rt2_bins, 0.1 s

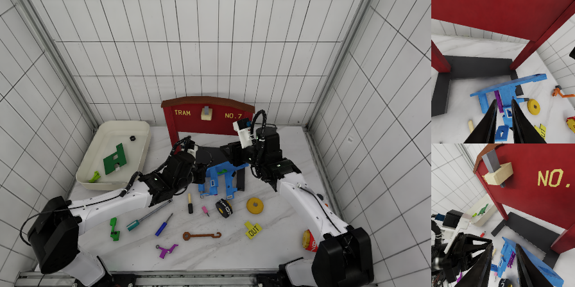R 378 -105 268, 62 68 -39, 59 -73 -35, 35. L 355 -17 184, 71 -45 -54, -30 -89 35, 22. Camera -120 -62 880, 64 0 -76, 0 -100 0

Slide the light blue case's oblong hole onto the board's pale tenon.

0 128 128 128 128 128 128 161 126 129 124 127 134 129 195
